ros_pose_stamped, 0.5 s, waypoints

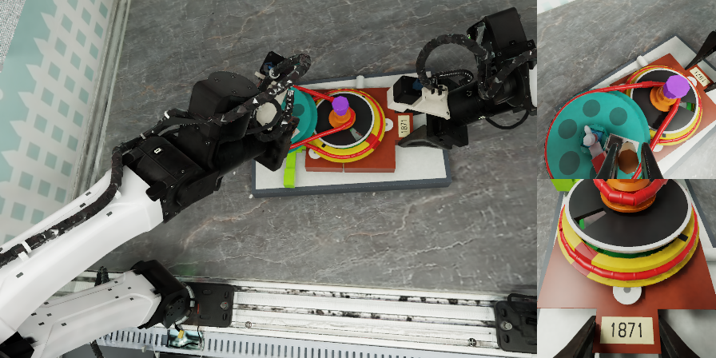R 310 -83 50, -1 73 -68, 100 0 -1, 50. L 280 109 148, 61 -38 -70, -54 -84 0, 16. Camera -1 3 712, 31 21 -93, 7 -98 -20
right_pose: {position: {x: 0.3102, y: -0.0831, z: 0.0498}, orientation: {x: -0.648, y: -0.648, z: -0.281, w: 0.286}}
right_gripper: {position: 0.0498}
left_pose: {position: {x: 0.2803, y: 0.1086, z: 0.1484}, orientation: {x: 0.884, y: -0.260, z: 0.374, w: 0.108}}
left_gripper: {position: 0.0160}

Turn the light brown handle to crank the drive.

right_pose: {position: {x: 0.3149, y: -0.0844, z: 0.0508}, orientation: {x: -0.656, y: -0.641, z: -0.284, w: 0.279}}
right_gripper: {position: 0.0092}
left_pose: {position: {x: 0.3032, y: 0.1763, z: 0.1507}, orientation: {x: 0.888, y: -0.252, z: 0.377, w: 0.082}}
left_gripper: {position: 0.0000}
